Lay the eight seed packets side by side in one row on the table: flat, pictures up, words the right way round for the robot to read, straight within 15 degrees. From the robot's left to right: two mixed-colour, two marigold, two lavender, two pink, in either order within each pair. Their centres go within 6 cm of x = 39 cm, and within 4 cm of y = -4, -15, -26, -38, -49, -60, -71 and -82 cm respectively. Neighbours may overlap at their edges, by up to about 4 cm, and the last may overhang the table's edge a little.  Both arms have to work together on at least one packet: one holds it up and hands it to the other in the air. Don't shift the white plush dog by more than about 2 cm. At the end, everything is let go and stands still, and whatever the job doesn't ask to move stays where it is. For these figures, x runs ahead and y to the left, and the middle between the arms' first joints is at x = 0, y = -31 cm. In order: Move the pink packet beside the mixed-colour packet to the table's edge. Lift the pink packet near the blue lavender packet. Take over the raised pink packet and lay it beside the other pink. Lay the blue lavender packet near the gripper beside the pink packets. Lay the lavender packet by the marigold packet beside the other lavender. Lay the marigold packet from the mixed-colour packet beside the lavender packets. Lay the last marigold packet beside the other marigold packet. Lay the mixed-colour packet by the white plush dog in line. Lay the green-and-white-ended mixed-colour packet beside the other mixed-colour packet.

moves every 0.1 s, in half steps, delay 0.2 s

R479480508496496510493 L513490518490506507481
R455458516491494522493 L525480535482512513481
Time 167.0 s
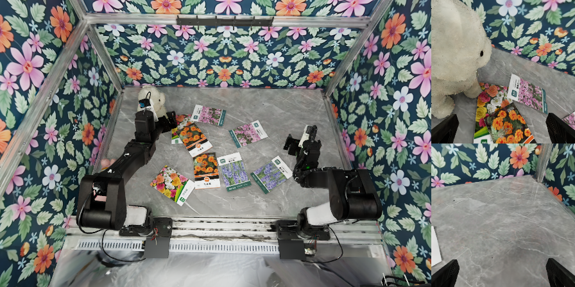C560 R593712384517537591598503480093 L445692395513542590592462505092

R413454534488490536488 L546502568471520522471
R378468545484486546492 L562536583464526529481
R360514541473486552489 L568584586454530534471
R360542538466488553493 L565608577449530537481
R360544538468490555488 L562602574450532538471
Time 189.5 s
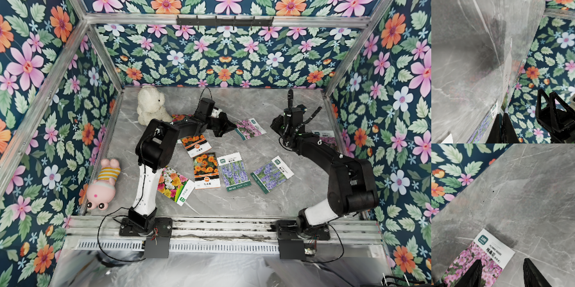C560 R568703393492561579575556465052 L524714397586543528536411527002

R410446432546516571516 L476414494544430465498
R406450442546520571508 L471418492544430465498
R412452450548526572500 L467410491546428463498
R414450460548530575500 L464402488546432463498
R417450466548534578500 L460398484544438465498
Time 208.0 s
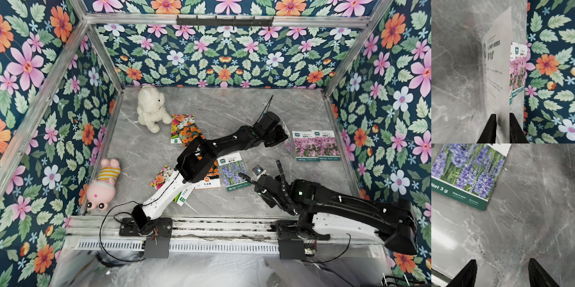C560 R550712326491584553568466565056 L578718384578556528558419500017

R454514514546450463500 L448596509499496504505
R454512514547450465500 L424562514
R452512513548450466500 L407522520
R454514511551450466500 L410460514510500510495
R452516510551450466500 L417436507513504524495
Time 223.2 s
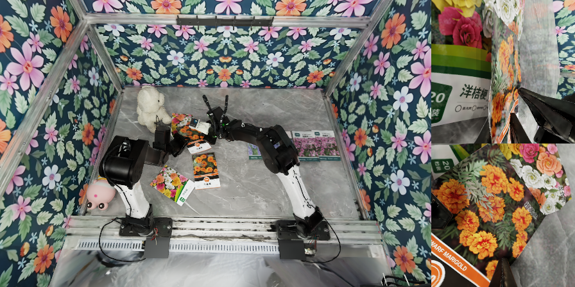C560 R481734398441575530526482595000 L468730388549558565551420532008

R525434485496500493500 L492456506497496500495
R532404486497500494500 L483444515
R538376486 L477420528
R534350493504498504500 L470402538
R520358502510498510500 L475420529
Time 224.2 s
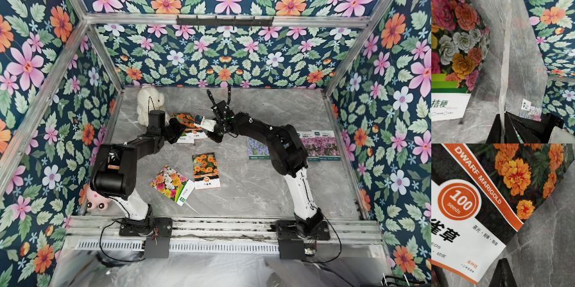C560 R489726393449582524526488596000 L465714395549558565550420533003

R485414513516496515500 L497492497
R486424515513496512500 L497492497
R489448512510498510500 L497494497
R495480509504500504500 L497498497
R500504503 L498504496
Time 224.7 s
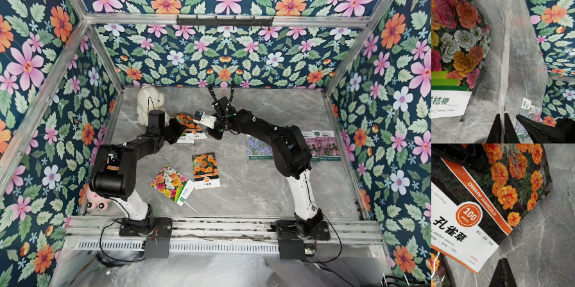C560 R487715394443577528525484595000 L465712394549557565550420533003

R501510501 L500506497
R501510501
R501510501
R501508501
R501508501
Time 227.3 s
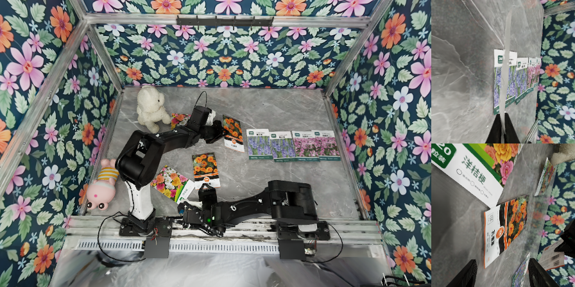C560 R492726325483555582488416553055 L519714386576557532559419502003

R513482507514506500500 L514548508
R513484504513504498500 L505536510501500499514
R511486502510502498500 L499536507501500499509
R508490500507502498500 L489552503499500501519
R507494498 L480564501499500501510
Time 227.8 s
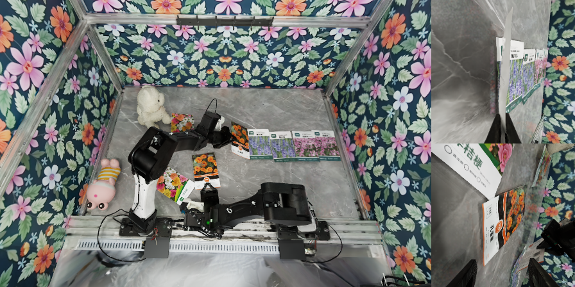C560 R493725326486550586491413549055 L523722385577557529559419500013

R504496498 L463562501499500501511
L451554503499500501505
L432528505
L421510505
L433476495503502508494
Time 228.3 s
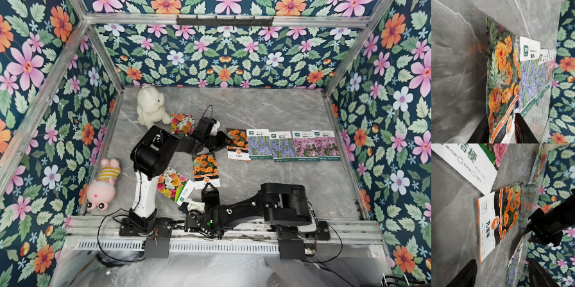C560 R494724326487548587490412547055 L515731385576558530560420502027

L453438486508504515494
L445434456512504528488
L419458435514500538492
L391504414507496548490
L381532410506494552494
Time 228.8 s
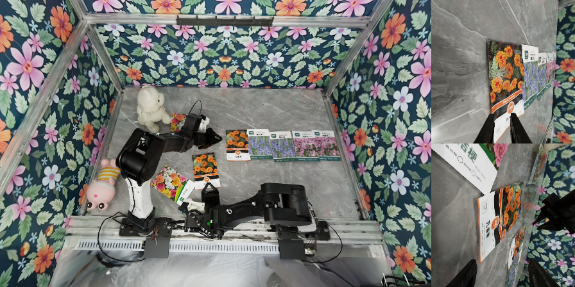C560 R494724326487548587490412547055 L502721382571561535566425496014

L400552437504494548489
L425564460506496541492
L457552484504498528500
L476532494502498518500
L489514503502498510500
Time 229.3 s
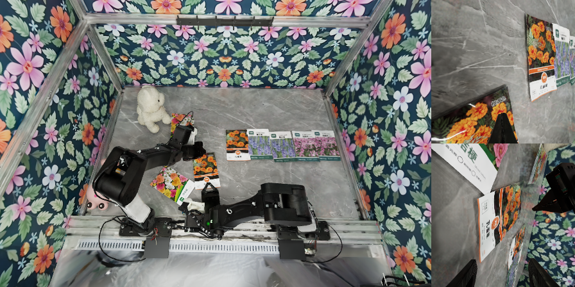C560 R494724326487548587490412547055 L487728369554575539582443495000

L493508504502498507500
L494510503
L496510502
L497508500
L499508499
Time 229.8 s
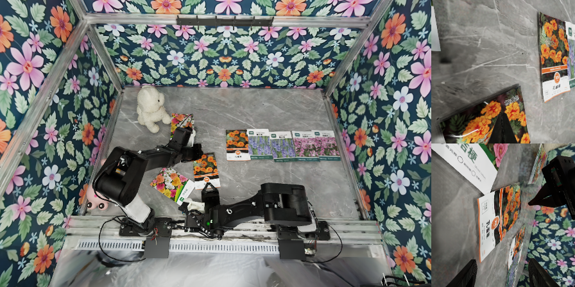C560 R494724326487548587490412547055 L485729369551576541584446495000

L499504499
hold
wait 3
R494506497 L501518499
R490512496500504500500 L503532497
R490518499 L504540498
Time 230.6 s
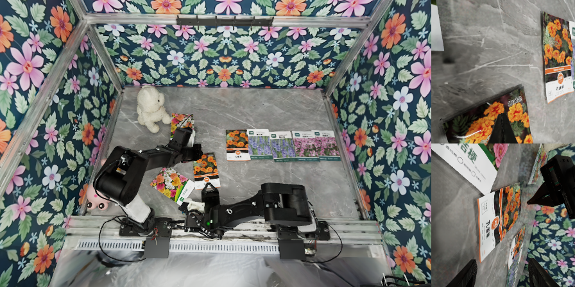C560 R494724326487548587490412547055 L485730369550577540585447495000

R494528500 L503536497
R506540503501502493500 L504524501
R507542504501502493500 L503522500
R506538505501502493500 L500524494
R506538508501502493500 L498526490
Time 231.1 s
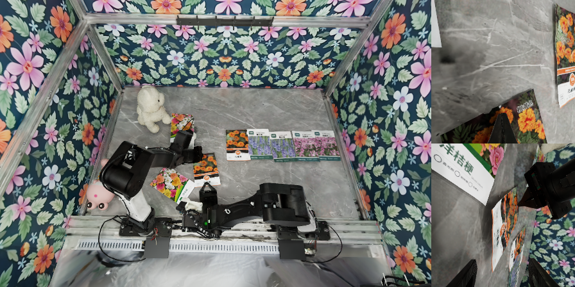C560 R491724326486548587493412548055 L486735370550576541584447494000

R507538513501502493500 L495524485493500502500
R508540518501500493500 L494524483492500503500
R508538524503500491500 L494524480492500503500
R509538531501502490500 L492524482492500503500
R504532542501502490500 L491524480492500503500
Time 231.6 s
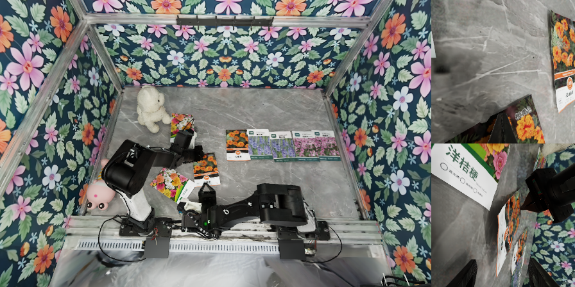C560 R491726327485548587494412547055 L486735371551574543584446493000

R504530551500500492500 L491524480490500505500
R503528558500500492500 L491524480490500505500
R502526559500498492500 L491524480490500505500
R497520541501498493475 L491520480490500505500
R498518520501498493475 L492518482490500505500
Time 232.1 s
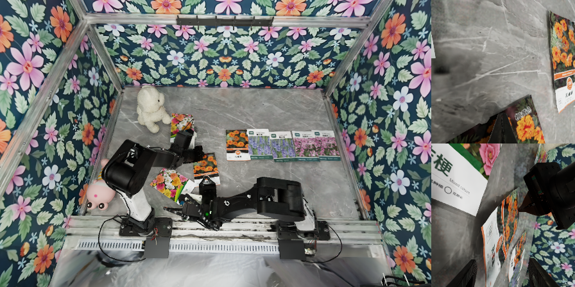C560 R490726336487548587494412547055 L486735372552574544584446493000

R500510508500498494464 L491516480489500506500
R502502510500500494476 L491516478487500505500
R503486511501500496481 L491494480487500505500
R505470515501502496494 L491474483487500505500
R513454515 L488446489489500506500
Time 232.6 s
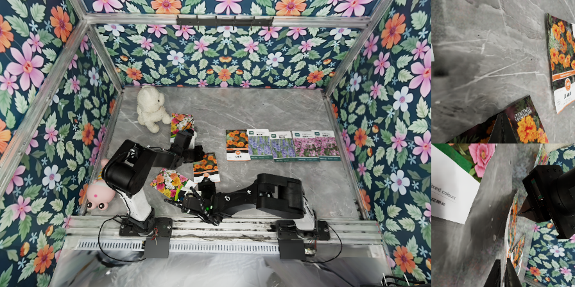C560 R490726338486548587492412548006 L486735372552573544583445492000

R525444515 L490420499492500503500
R539424517 L495398514
R549412518 L499386524
R543442516503502494497 L498414520
R533478512503502491497 L496444510
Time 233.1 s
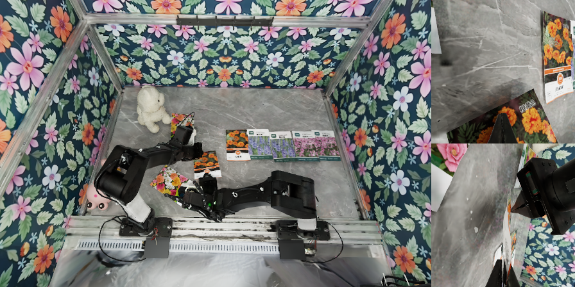C560 R492713340485548586493412548004 L486725371549578539585448496000

R522510509502502489497 L496466504
R517518508502504489497 L497468506
R516514509503504491497 L499464513507500496500
R514512511501504493497 L502462516510500495500
R513512509503504494497 L506464517510500495500
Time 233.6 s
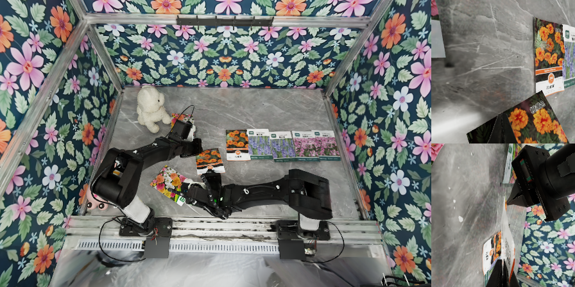C560 R494708340484549586492413548003 L484722370548580536586449498000

R509512505503504494497 L506474514510500495500
R504510501 L506488508
R500508500 L503496503
R499506499 L502498504
hold
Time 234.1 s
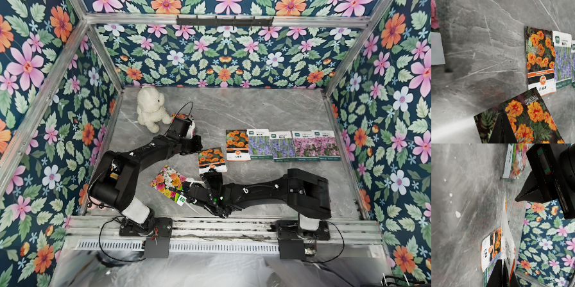C560 R496709341487548587491412547003 L485718372550578539585448496000

hold
hold
hold
L500504497
L500504497
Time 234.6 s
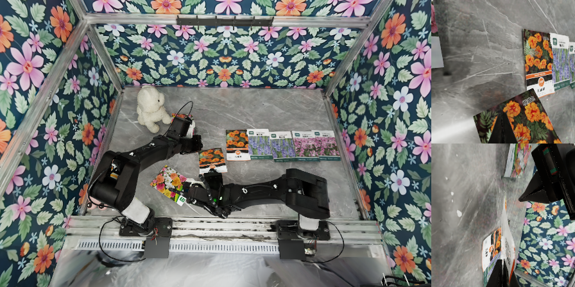C560 R496710341488548587490412547003 L485717373550577540585447495000

R497496500 L500504497
R497496500 L498506496
R497496500 L498506496
L488484516499500513500
L477462536501502525500
R500488530500506500498 L453468582503502541500
R499476557500512500498 L431494614503502555500
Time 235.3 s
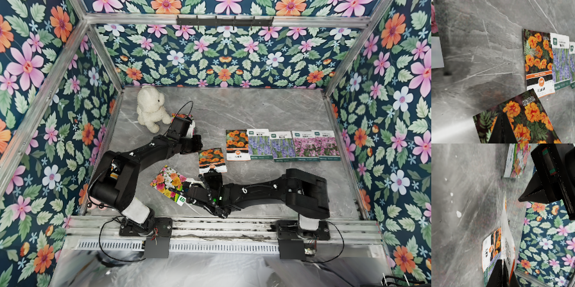C560 R496710341488548587491412547003 L485715374549578540586449494000

R499478600500516500498 L410542619496502565500
R503490629499518499498 L403566612491504571500
R502512639497514494498 L404562611494506571500
R493524639496508496498 L406550618497506571500
R486542597 L403552618499506571500
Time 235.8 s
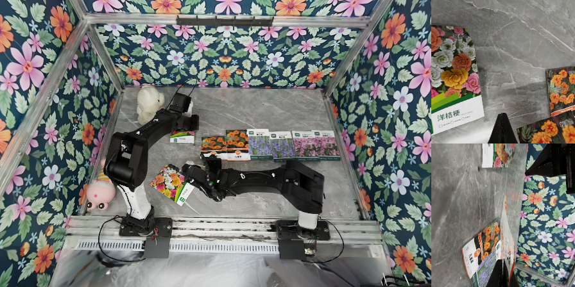C560 R498706361501547588498412547003 L473715401523586545597478492000

R481556559497494503498 L403556618497506571500
R479556522497492503498 L418570585495504564500
R476552502499490504498 L432578554495502555500
R484544496499492504514 L454562517493502540500
R490538493499494504510 L471536508495502526500
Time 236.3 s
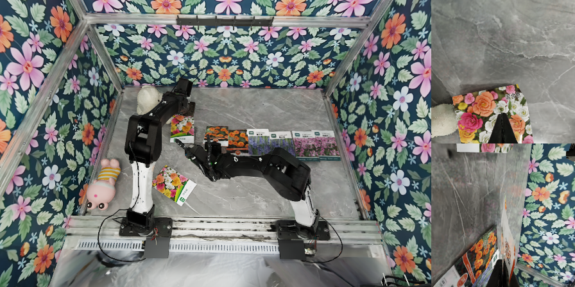C560 R498715375505548588499412548003 L460724424493588548598514489000

R491544489497494503519 L483512509499500516500
R491554483497494503510 L490504510500500511500
R494568475497494503510 L492506509500500508500
R492578468497494503505 L493508507499500507500
R490562455499494504500 L494514503
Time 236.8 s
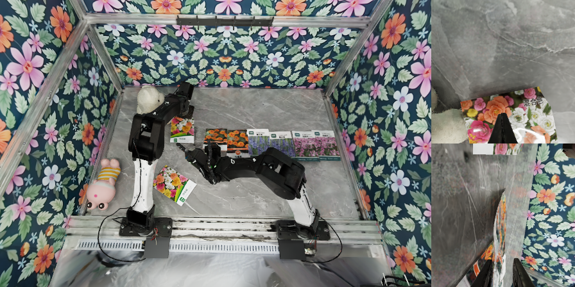C560 R498723375504548588498412548025 L457727424486587547597523487000

R490544447500496506500 L497514500
R492516438500498506500 L498512496
R495500432502500507500 L501504496
R494472456500494506506 L500500497
R491444483500488506506
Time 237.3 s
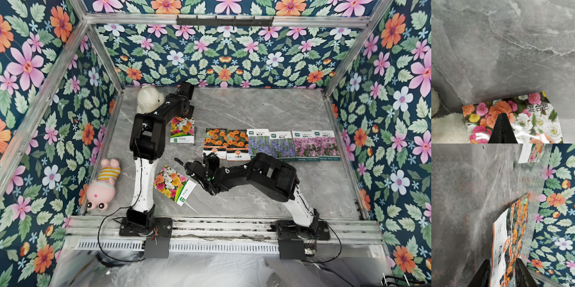C560 R495731365501548588498412548028 L456729425483587546596525487000

R460426525500480511509
R422420551501472517506
R395438568499466518509
R379448573499462518506
R372472569498458514509
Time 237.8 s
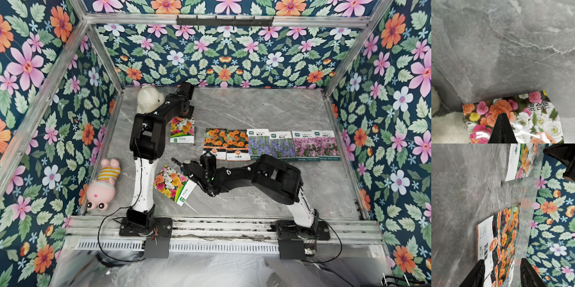C560 R487721368491547588498412547041 L456729425483587546596525487000

R373492565496456510506
R401520547496460507509
R425536531497464509506
R455532510497472506500
R466518501500480506500
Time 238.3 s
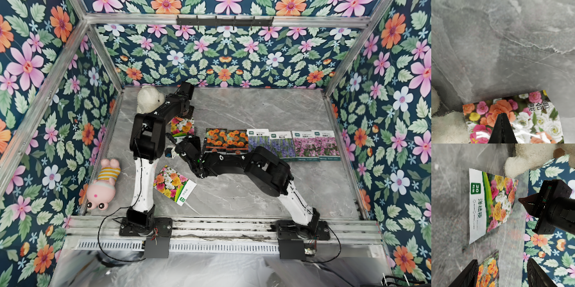C560 R469720382472547584496412548055 L456729425483587546596525487000

R473494499502486507500
R476486499503488508500
R480488501502490507500
R482490499502492507500
R486492500502494507500
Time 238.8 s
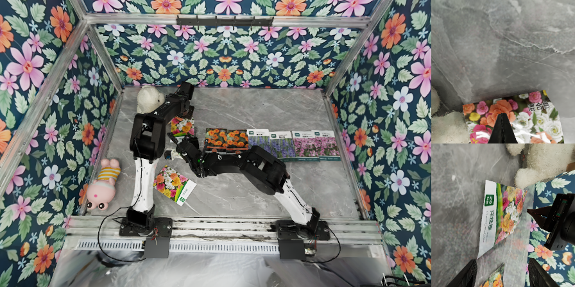C560 R466723381467548581493413549055 L456729425483587546596525487000

R492494500
R496498502
hold
R503504500
R504506501
